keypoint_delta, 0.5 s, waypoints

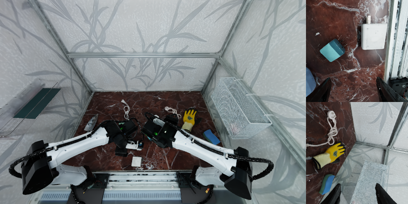R 119 535 314, 44 38 81, 11 -92 37, 54. L -159 695 200, 8 100 -5, -9 -4 -99, 72. Camera 797, 0 77 64, 100 0 0

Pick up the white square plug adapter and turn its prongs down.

R511492497523486496510494494 L522504462518501500512497510
